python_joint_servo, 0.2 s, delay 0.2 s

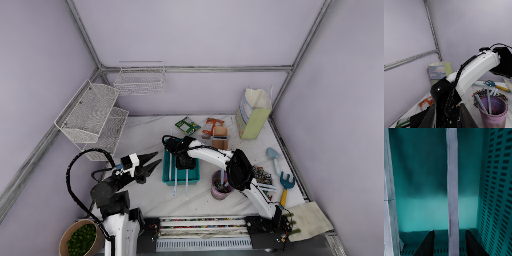R joints 56 135 120 -72 7 55, 275 77 65, 11 -2 -99, 0 -100 2, 37. L joints 15 24 26 34 72 -21, 162 177 374, 48 -86 18, -83 -51 -22, 24. Camera -127 53 877, 65 -1 -76, -2 -100 0
right.servo_j([0.974, 2.354, 2.092, -1.256, 0.126, 0.969])
right.gripper.move(0.037)
left.servo_j([0.255, 0.413, 0.448, 0.585, 1.252, -0.361])
left.gripper.move(0.024)

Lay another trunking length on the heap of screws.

right.servo_j([0.968, 2.332, 2.063, -1.231, 0.135, 0.961])
right.gripper.move(0.038)
left.gripper.move(0.025)
